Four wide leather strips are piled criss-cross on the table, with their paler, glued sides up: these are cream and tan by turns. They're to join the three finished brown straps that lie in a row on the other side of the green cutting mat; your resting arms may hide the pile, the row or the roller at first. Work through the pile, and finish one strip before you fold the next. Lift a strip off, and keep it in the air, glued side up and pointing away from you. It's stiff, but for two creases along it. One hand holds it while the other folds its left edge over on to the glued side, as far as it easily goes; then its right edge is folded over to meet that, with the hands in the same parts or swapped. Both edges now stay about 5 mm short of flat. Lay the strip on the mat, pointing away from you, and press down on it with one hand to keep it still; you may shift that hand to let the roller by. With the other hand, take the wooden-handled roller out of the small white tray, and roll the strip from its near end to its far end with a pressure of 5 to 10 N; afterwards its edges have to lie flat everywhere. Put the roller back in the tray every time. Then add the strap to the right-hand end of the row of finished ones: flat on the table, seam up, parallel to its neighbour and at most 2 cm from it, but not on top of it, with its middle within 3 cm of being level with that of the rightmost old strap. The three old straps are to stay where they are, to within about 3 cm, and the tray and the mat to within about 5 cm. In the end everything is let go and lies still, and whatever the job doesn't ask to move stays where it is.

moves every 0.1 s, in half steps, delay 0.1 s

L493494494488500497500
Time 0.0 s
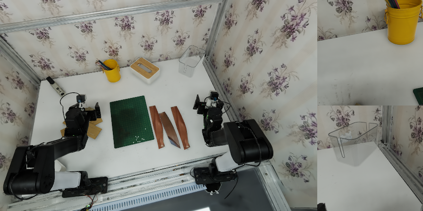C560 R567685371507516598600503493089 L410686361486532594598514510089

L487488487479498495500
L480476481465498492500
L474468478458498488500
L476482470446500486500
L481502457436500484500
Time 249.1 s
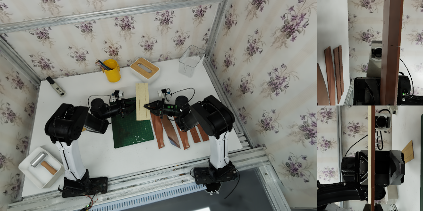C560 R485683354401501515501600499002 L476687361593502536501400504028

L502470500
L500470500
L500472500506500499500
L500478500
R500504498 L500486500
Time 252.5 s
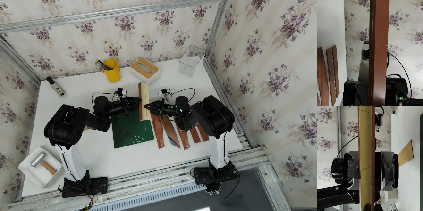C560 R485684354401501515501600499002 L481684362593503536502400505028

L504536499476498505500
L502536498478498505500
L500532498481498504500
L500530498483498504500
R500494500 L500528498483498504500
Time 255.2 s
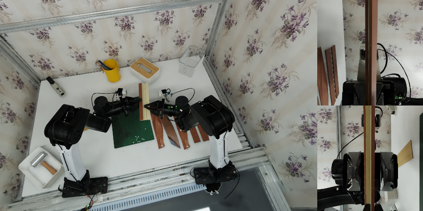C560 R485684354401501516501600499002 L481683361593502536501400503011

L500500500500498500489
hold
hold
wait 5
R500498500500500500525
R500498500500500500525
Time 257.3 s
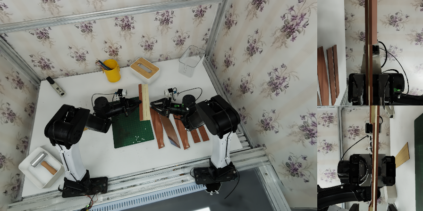C560 R495684356401501517501600498025 L481684361593502537501400505005

R514534493 L502494502
R505546495 L502496500
R501554496
R493544496
R486530497
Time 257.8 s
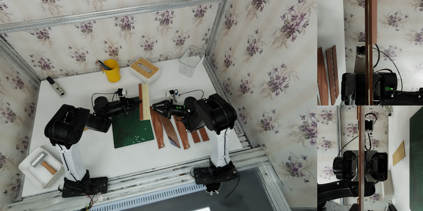C560 R496689356401501515501600498025 L481683361593502537501400504005

R480516498
R474508498
R475504503
R478500505
R488504508
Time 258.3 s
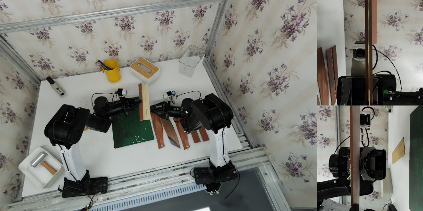C560 R492689354401500513500600500025 L481683361593502537501400504005

R492504508
R496504509
R496502509
R496502507
R496502507
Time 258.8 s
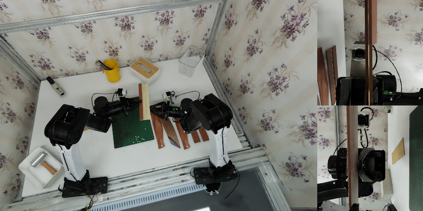C560 R492689354401501514501600499025 L481683361593502537501400504005

R497502505
R497504503
R498504502
R498504500
R500506500
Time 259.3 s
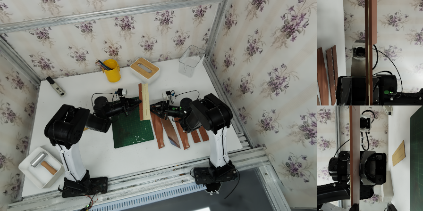C560 R491689355401501515501600499025 L481683361593502537501400504005

R500504500
R500504500
R500504500
R500504500
R500504500
R500504500
R500504500
R500504500
R500504500
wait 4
R500494498
R500486498
R500480500
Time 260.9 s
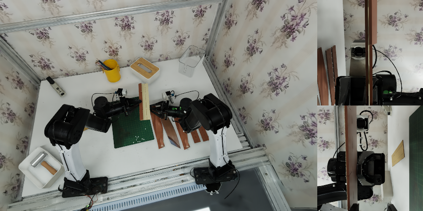C560 R491690355401502515501600498025 L481683362593502537501400503005

R500472500
R498464498
R498460500505500503500
R496464499505500503500
R494468499
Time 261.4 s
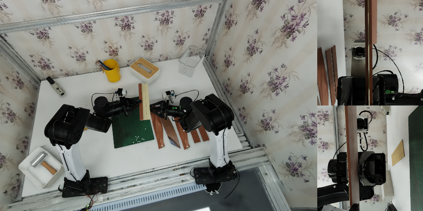C560 R491689355401503515502600496025 L481683362593502537501400503005

R494470499505500503500
R496470499507500504500
R498470500507500504500
R500468500507502504500
R500468500507502504500
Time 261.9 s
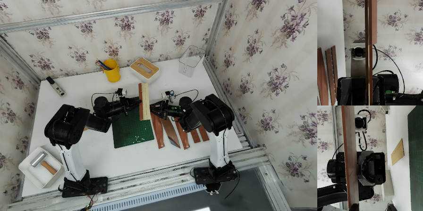C560 R491688355401503515503600495025 L481683361593502537501400503005

R500472500507500504500
R498482500505500503500
R500490500 L500508500
R500492500 L500508500
R500492500 L500508500
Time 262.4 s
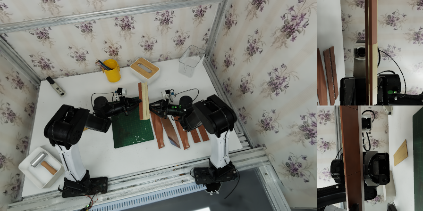C560 R491686355401502515502600497025 L481682362593501537500400501005

R500492500 L500508500
R500492500 L500508500
R500494500 L500508500
R500494500 L500508500
L500506500
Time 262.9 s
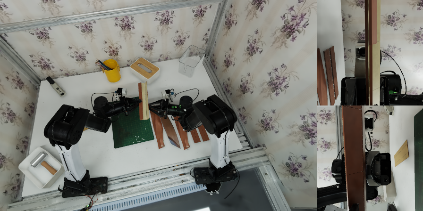C560 R490685355401501515501600498025 L481682362593501537500400502005

L500504500
hold
R500508500
R500510500
R500510500
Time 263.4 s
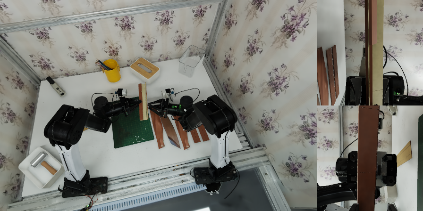C560 R490684355401500515500600500025 L481683361593502537501400504005

R500510500
R500510500
R500510500
R500510500
R500508500
R494510499
R488510497
R484508498497500497500
R482508498
R482510498495500497500
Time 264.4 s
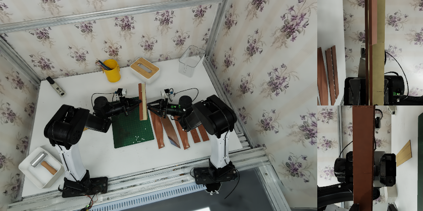C560 R489684355401501515501600499025 L481683361593502537501400503005

R482514498493502496500
R482518498491500494500
R484520496491500494500
R486524497489500493500
R489528495488502491500
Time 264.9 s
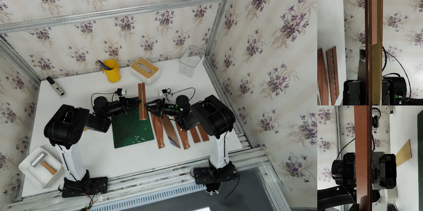C560 R486685355401503515502600496025 L480683362593502537501400504005

R491532496486502491500
R493532496486502491500
R495530497486502491500
R497530497488502491500
R498530498488502491500
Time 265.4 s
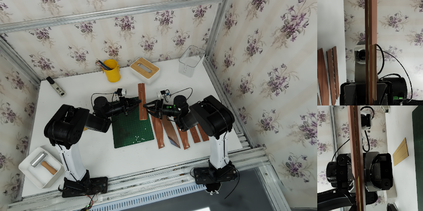C560 R484686354401505515504600493025 L480683362593502538501400504005

R499530496488500491500
R499528496490500492500 L502496500
R501528494489500493500 L502496498
R501516494495500497500 L502496498
R501506496502500500500 L502496498
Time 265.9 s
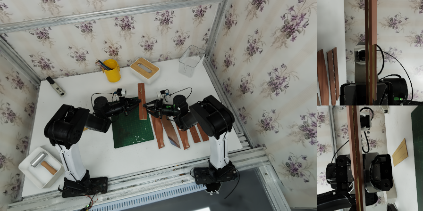C560 R484686355401506515505600492025 L480683362592502538501400504005

R505496497505500503500 L502496498
R507488497511500507500 L502496498
R511486496513500507500
R513484497513500507500
R513490497511500507500 L498500502
R511492496509500504500 L497500503
R511494498507500504500 L497500503
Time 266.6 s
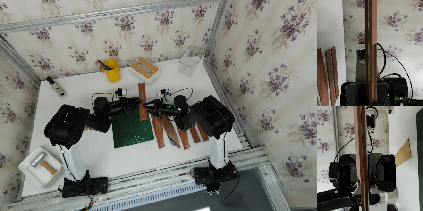C560 R484684354401503515502600496025 L481683362593502537501400503005

R511498498505500503500 L498502502
R511498498505500503500 L498502502
R511496498505502503500
R508498500
R504500501
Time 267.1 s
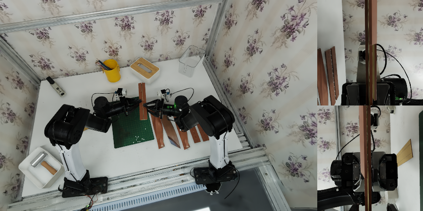C560 R485684354401502515501600497025 L481683362593501537501400502005

hold
hold
R502504502
R500504500
hold
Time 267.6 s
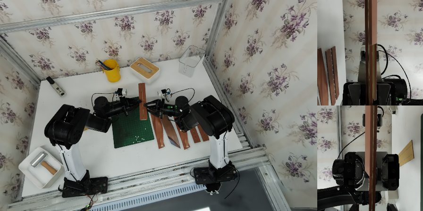C560 R485684354401501516501600499025 L481683362593502537501400503005

hold
hold
R500504498
hold
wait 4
R500500500500500500474
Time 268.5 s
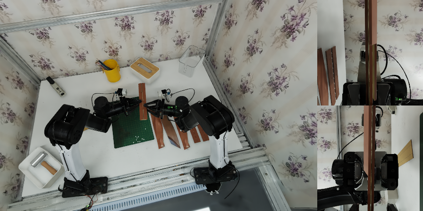C560 R485684354401501516501600498025 L481683362593502537501400503005

R500500500500500500474
R500500500500500500491
hold
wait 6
L498498500500500500540
L500498500500500500540
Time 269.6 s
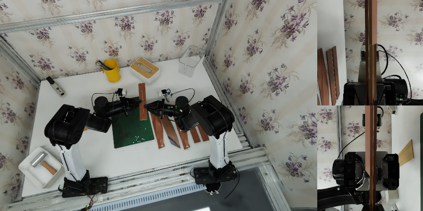C560 R485684354401501516501600498004 L481683362593502537501400504017

L500498500502500500540
L500498500504502501519
L500498500504500501512
hold
hold
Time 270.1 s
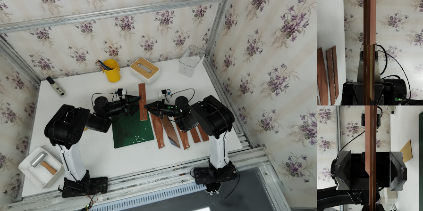C560 R485684354401501516501600498004 L481683362593502537501400504061

hold
hold
L500498500501502506500
L500500500499502512500
R498498500 L500502500492504527500
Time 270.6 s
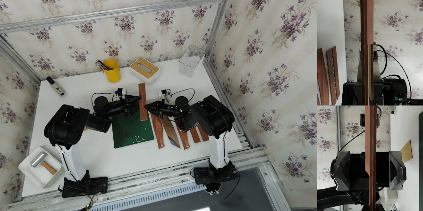C560 R485684354401501516501600498004 L481682361593503537503400502061

L502508500487506540500
R495500497 L500520498482508553500
R493502494 L496538491474508562500
R489508493 L489562485468506569500
R488514491 L485570474465506572500
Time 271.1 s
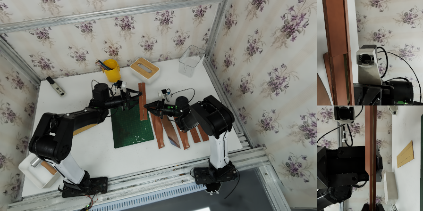C560 R485684354401500516500600500004 L481677364590528534529404502061

R485516486 L483572465465508574500
R483514486 L478568460465508574500
R483512486 L475564457467508575500
R483514486 L471564457467508575500
R483520486 L471568457467508575500
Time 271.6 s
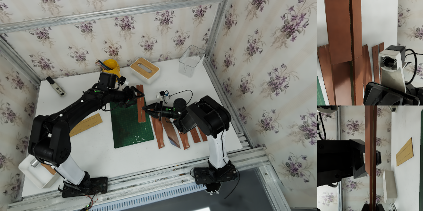C560 R482685352401500515500600501004 L480679363572564527564424508061

R483524486495502497496 L470572459465508574500
R484522488 L470568459464506576500
R486520489 L468562460466506577500
R488516489 L468556460466506577500
R488516489 L466552460467504575500
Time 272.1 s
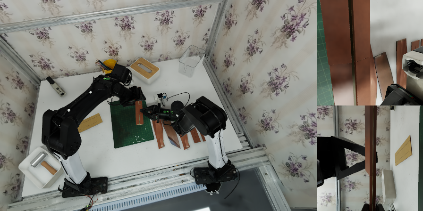C560 R480688350401500515500600500004 L479683361541589517590457510061

R490514492 L468548462467504575500
R492514492 L469544462469504573500
R494512492 L469540464472502561500
R494510490 L468534462475500550500
R494508490 L468530462476498536500
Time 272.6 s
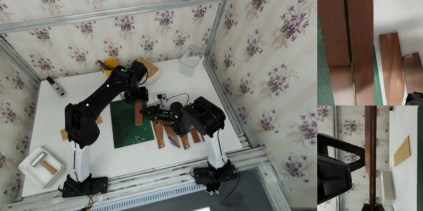C560 R479689349401501516501600499004 L479686361511599509599488508061

R494506492 L471528467480496526500
R497504497 L472530469481496522500
L475532474482496518500
L479532475484496517500
L481532477484496517500
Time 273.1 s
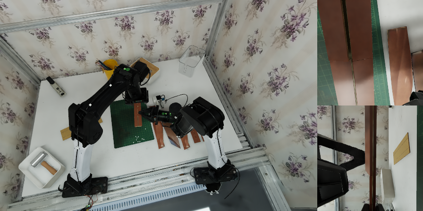C560 R478689348401501515501600499004 L478686359506600506599494508061

L484528480487496513500
L489518483490496510500
L494506490495498505500
L497498495
hold
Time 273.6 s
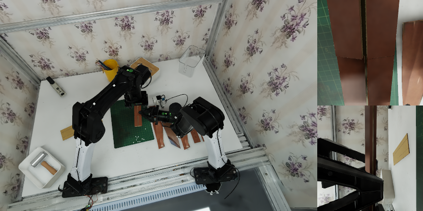C560 R479690348401502515501600498004 L476690357499600500599501510061

hold
hold
hold
L502500502500500500495
L502500500500500500495
L500500500500500500492
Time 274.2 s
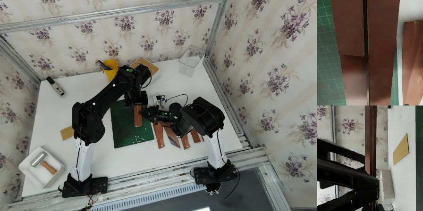C560 R479690348401502515501600498004 L476689357499600501599501510057

L498504498500500500492
L498502498500500500492
L498504498498500500492
L498502500500500500492
L500502498500500500492
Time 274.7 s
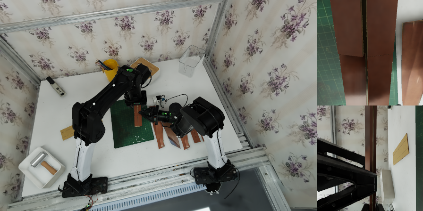C560 R479690348401502515501600498004 L476689357499600501599501510043

L498502498500500500492
L500500500500500500492
L502496502500500498492
L502496502500500498492
L502496502500500498495
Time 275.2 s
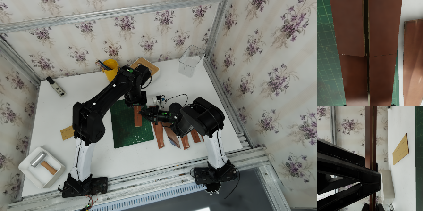C560 R479690348401502515502600498004 L476690356499600500599501510035

L502496502500500498495
L502496502500500498506
L502496502
L502496502
L502496502
L502496500
L502496500
L502496500
L502496502
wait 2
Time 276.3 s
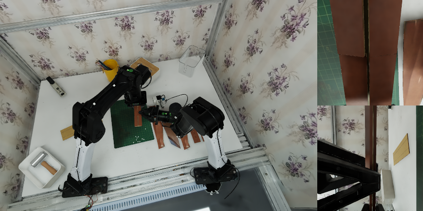C560 R479689348401501515501600499004 L476689357499600500599501510035

hold
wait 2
R500504500498500500526
R500504498498500500526
R500502498500500500519
L498506498
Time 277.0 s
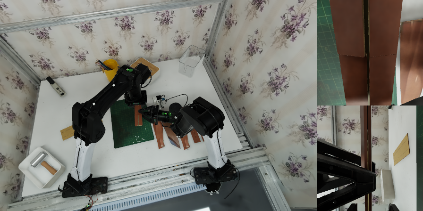C560 R479690348401501515501600499029 L476689357500600501599500510035

L498506498
L499506496
R516502502 L497506495
R532500503 L497506497
R553500510501498496500 L497506497
R571496520503496495500 L497506495
R552500534506488481493 L497506495
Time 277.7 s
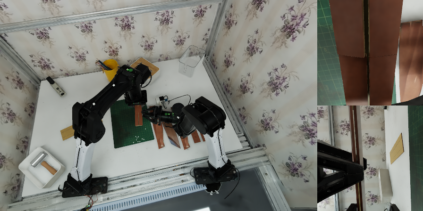C560 R486692350402505517504600495029 L476689357500600501599500510035

R525506543507480469493 L497504497
R498510547507474461491 L495512495
R489520547502472453494 L492526490
R495540542495472448491 L486546482
R503552540492474443494 L484546482507500497500
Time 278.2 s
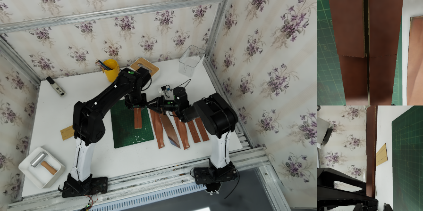C560 R487693364403525508525597502015 L474698353496600494599504510035

R509556535490474442493 L487542487514500493500
R512568529486476442495 L489538495519500490500
R518578520484478443500 L498534510521500490500
R524570513483482447500 L502530519519500490500
R523550497488486462500 L508518528519500490500
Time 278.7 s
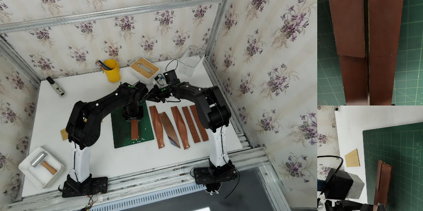C560 R485699376415553496552585506007 L470712346496600493599505510035

R523530487489490475500 L508512526516500491500
R518516482493494486500 L507508524514500493500
R510506490495496493500 L506510520512500494500
R507502497 L503504515509500496500
R504498501 L501498513507500497500
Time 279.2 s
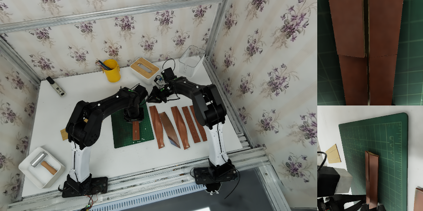C560 R487703373421561491561579505007 L470716348499600498599502510035

R503498503 L502494511
R501498504 L500494510
L502494511
L502494511
L500494510
